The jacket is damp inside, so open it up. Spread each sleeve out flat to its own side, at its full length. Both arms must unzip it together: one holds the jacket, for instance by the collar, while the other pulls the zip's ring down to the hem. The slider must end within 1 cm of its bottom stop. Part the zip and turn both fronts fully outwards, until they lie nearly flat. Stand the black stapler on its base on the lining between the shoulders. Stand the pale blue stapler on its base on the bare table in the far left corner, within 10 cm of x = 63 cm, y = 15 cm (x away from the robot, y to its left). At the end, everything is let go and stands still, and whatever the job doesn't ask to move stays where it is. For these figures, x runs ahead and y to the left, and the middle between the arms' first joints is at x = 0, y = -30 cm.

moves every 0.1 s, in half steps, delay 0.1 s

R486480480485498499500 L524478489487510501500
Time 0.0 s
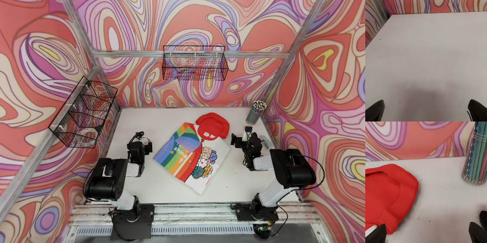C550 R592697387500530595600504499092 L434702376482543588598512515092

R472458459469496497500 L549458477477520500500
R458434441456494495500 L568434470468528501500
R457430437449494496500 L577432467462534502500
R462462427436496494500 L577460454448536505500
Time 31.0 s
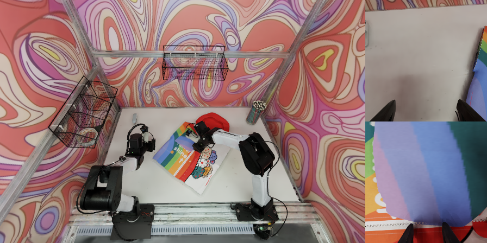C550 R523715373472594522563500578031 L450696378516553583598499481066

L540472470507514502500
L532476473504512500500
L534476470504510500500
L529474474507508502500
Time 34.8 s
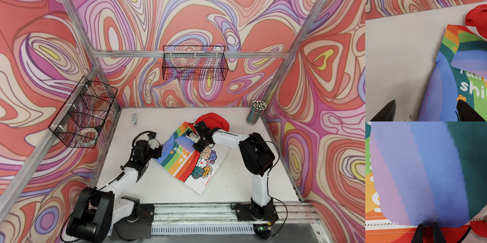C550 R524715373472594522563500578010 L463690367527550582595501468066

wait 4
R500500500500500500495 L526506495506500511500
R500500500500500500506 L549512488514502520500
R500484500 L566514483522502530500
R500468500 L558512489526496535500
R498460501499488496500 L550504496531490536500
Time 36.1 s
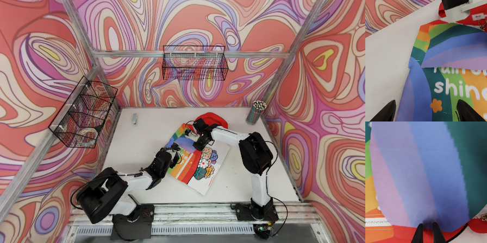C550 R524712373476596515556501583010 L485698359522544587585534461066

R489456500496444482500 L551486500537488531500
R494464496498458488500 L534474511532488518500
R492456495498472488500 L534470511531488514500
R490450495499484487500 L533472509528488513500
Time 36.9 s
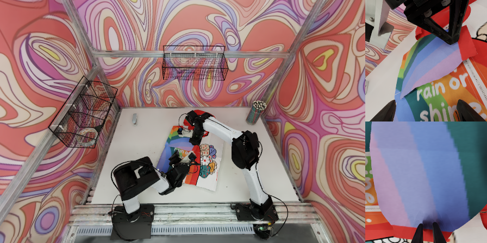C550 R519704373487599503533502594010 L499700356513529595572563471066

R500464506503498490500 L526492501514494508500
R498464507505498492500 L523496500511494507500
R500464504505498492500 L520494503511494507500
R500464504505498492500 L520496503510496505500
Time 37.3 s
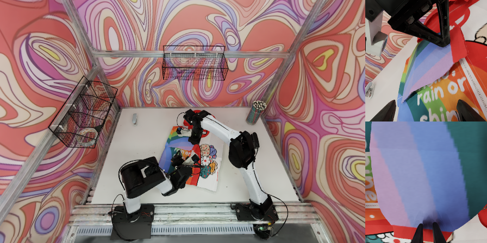C550 R519701374491600501532502595010 L502700355511524596569568475066

R498464505505500492500 L520498501508496505500
R498468505504500494500 L515498501508496505500
R502472506505500496500 L511496502507496502500
R502476506506500498500 L508498503504496500500
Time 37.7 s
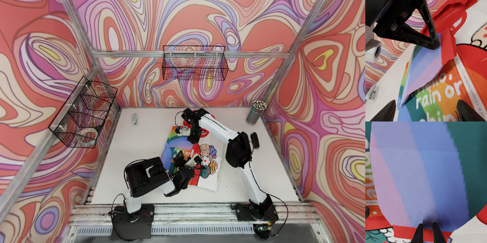C550 R518699374495600500531502595010 L504700355510522597567571477066

R502478506506500500500 L506498504
R500478506508500499500 L506498504
R499478509509500501500 L506500504
R499478509507500502500 L505500502
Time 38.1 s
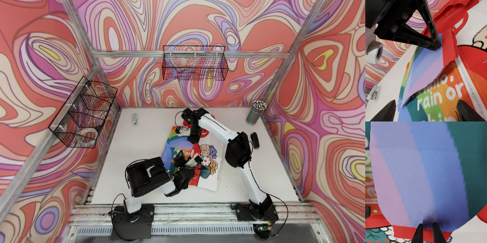C550 R518699373496600499531502595010 L505699355510520597567571478067

R498480507507500502500
R500482506505500502500
R500488504
R499488503
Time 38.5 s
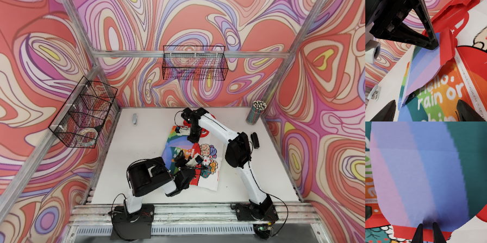C550 R518698374497600501531500595010 L505699355509520598567572479067

R499488503
R499490503
R499490503
R499490503
R499490503
R499490503
R500492500
R500496500
hold
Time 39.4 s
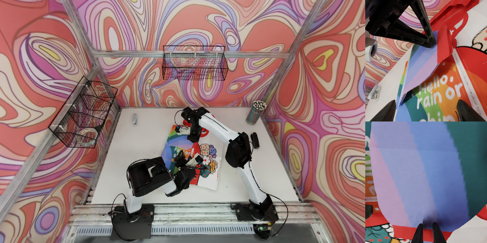C550 R518697374496600502531499595010 L505699355509520598567572480067

R500506500
R499508498
R499508498
R500508500
R500508500
R499506498
R499506498
R500506500 L507500523
R500506500 L511498541
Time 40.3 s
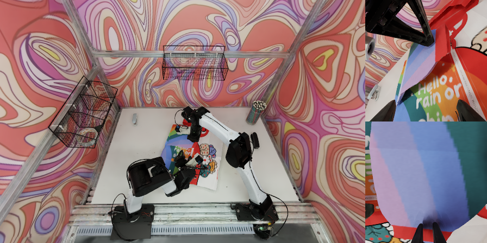C550 R518696374495600503531499595010 L505699355509520598567571480067

R500506500 L513496553
R499506498 L504498539
R499506498 L502500533
R499506498 L504502528498502507500
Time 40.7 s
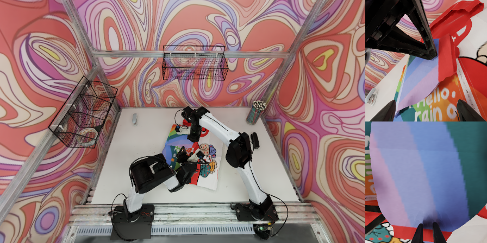C550 R518696374495600503531499595010 L507698361508519598569570480067

R500506500 L503502531498502507500
R502506499 L502504527498500507500
R500506500 L498506524498500507500
R499506498 L498508522498500507500
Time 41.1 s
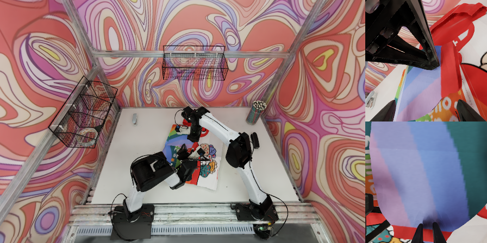C550 R518696374495600503531499595010 L509698365509519598570569481067

R499504498 L498506524498500507500
R500504500 L498504524498500507500
R502504499 L496504519498502507500
R502504499 L494506513497502508500
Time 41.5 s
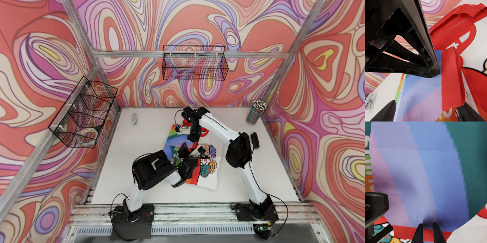C550 R518696374495600503531499595010 L510698368509518598570569481067

R499504498 L492508507497500508500
L494506507497500508494
L492504507498500507494
L494504507498500505488
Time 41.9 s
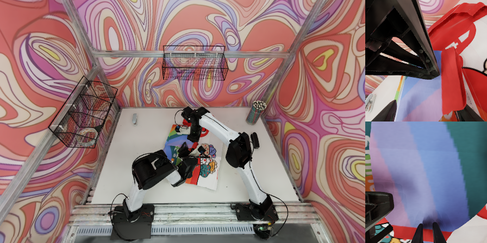C550 R518696374495600503531499595010 L510698368509519598569570480063

L494502507500500504488
L497500503499500503488
L498498501501500502488
L500498500500500500488
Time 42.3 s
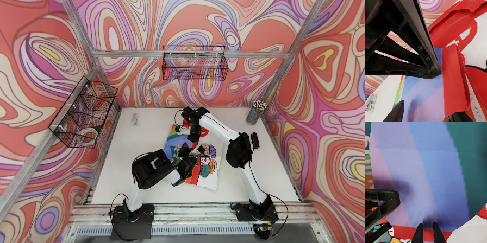C550 R518696374495600503531499595010 L509699369509520598567571479046

L500496500502500499488
L500496500502500499488
L500496500502500499488
L498494501501498497488
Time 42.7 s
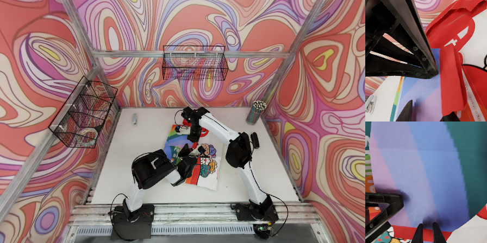C550 R518697374495600503531499595010 L509699369509521597565572478028

L498494501502498495488
L498494501502498493488
L498492501503498490489
L499490503503498490490
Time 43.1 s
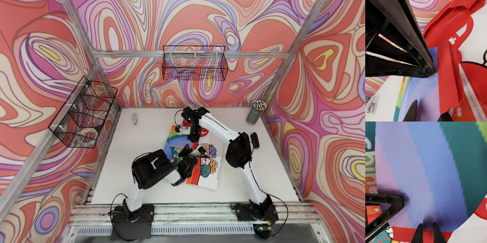C550 R518697374495600503531499595010 L509700369509522597563574477020

L501490502503498490491
L501488502503498490491
L499488503503498490492
L501488502504498494493
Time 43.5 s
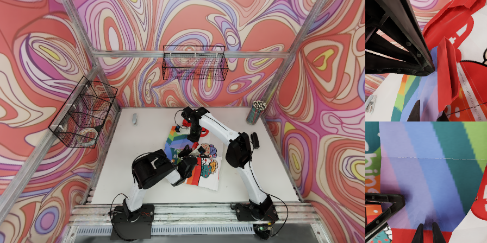C550 R518696374495600503531499595008 L509700369509522597565572477013

R502500499499500498506 L501486502505498496495
L501486502506498498495
L501488502504500499504
R503506497499500498506 L501490502
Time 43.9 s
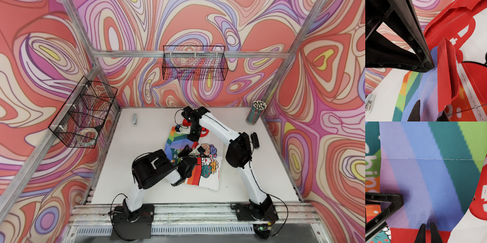C550 R518696375494600503531499595004 L509700369509522597567571478013

R505506496 L503492501
R504506494 L503492501
R502506495499500498506 L503492501
R502506495 L503492501
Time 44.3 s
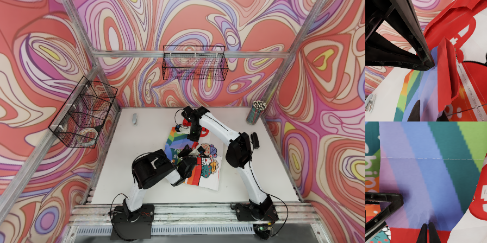C550 R518696375495600503531498595001 L509700369509522597566572478013

R503504497 L503490501
L503490501
L501490502
L501490502
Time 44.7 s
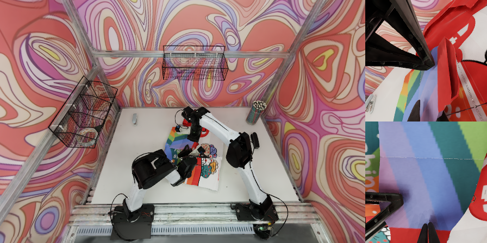C550 R518696375495600503531498595000 L509700369509522597565572477013

L503490501
L503490501
L501490502
L501490502
L501490502
R501502497499500498520 L501490502
R501502497499500498520 L501490502
R501500497499500498512 L501494502
R506502498 L496502501
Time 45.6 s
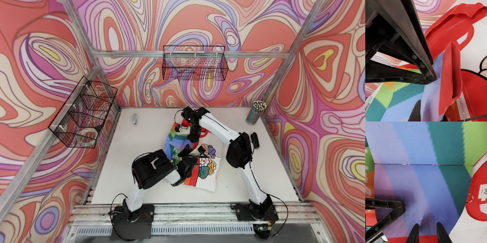C550 R517696375494600504531498595018 L510699369511520597567571478012

R511502496496502495500 L494508500498496505500
R513502495496502495500 L492508501498496505500
R538490488497504499500 L492508501498496505500
R562478479498504501500 L494508500498496505500
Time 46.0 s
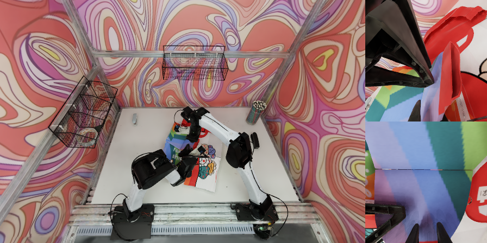C550 R516696375493600505531498595019 L510698369512520597568570478012

R586466472498506505500 L492506501500496504500
R575462478499506503500 L484504508501492502500
R578468481501506508500 L478502510501490502500
R590480477501506508500 L473510508498488505500
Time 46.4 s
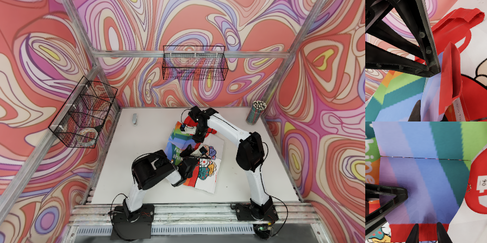C550 R523693372487599506534499594019 L513697368515519597567570476012

R612482468502508510500 L470516505498488505500
R609482472499508503500 L460514509498484505500
R619482470499510496500 L427496517496478500500
R632488469497514493500 L398476524492474497500
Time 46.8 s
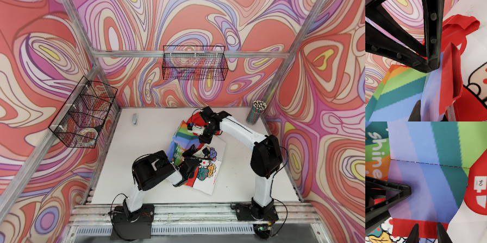C550 R531689370473596510537501593019 L517696367520518596567569472012

R631488468499516498500 L395458523490480491500
R565456501520506514500 L454500492484504502500
R539432519534506523500 L484544480472518511500
R536428521539508524500 L488570481465524515500
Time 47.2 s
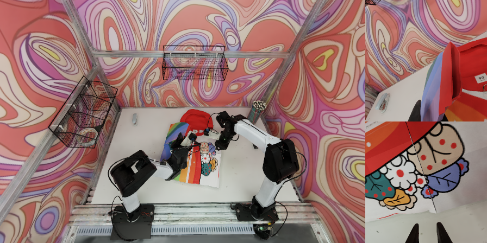C550 R554694360483598500548508587019 L498675374501506600583556495012

R547432516538512526500 L480564486463528514500
R536438527536510523500 L494564485464528513500
R535438530537510524500 L504572483463532510500
R538440526536510523500 L509584484460532507500
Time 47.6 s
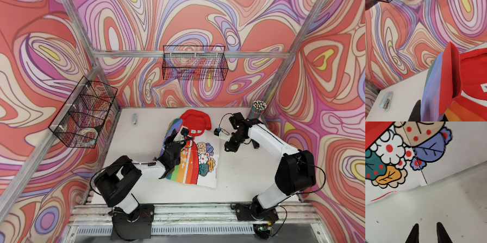C550 R565689356479597507556506583019 L490668375501507600588548496012

R549438518539512524500 L499584487458532501500
R538438526538510520500 L509586484461532504500
R537436524539508519500 L509590484460532500500
R543438524538510520500 L510596486459532498500
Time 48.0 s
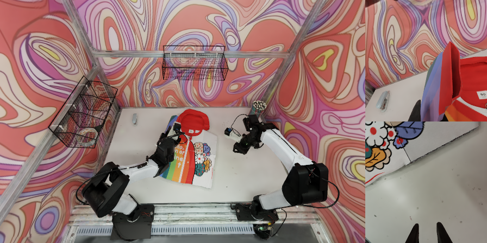C550 R575686353475596514564506577019 L484663377504508600592538493012

R557438515538512520500 L502594489457532495500
R545438522538508516500 L513596484459532498500
R543438518537506514500 L518600485460534496500
R548440514537506514500 L520604484459534492500
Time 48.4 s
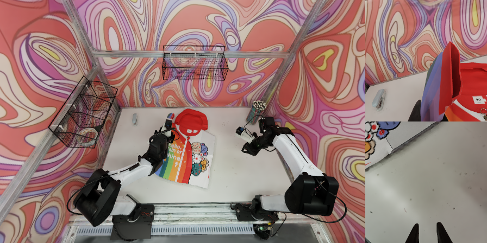C550 R585683351471593523572505570019 L477660379507509599596526491012

R564440510536512516500 L512604487457534488500
R550444513537508512500 L521604483459534494500
R546442515536504510500 L523606483459534492500
R551442511538504509500 L522608485459534488500
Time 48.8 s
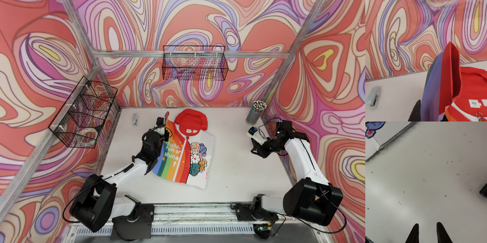C550 R596680348468590530579507561019 L472659380510510599598514489012

R567438509538510509500 L514608486458534484500
R555438516538506505500 L523608483459534488500
R524442525536496499500 L518610485458534480500
R505444535535490495500 L508612488456536469500
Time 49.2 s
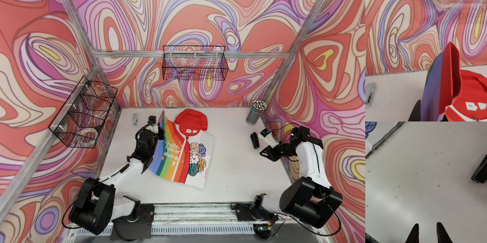C550 R606679344466587535584511553019 L466659382513511599599502487012

R502446538534490494500 L493620492454534462500
R506446538533492492500 L493622492455538455500
R509446540533494490500 L501628491456540450500
R509448540533496490500 L506632493456540446500
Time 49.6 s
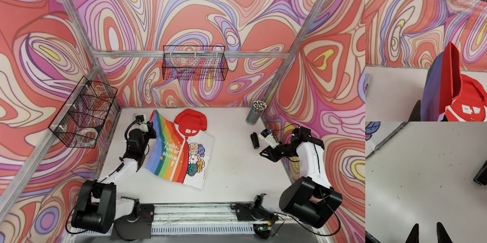C550 R605678344464586536582512555019 L454662384516513598597481486012

R509454535529496491500 L511640494457542443500
R505470526521496494500 L510638492458542441500
R504484518513498495500 L509642490462540439500
R504496509506500498500 L512638487464540439500
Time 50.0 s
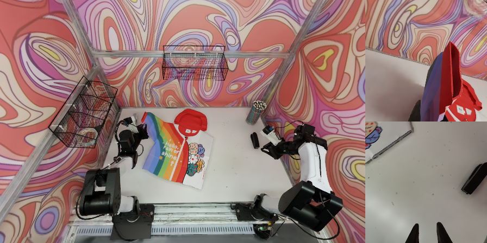C550 R605672348465582545582503558019 L444672388522515596589456486012

R503500503 L523630483463536452514
L531616480462532467506
L538604477460528485525
R499504498 L536608478454522496520
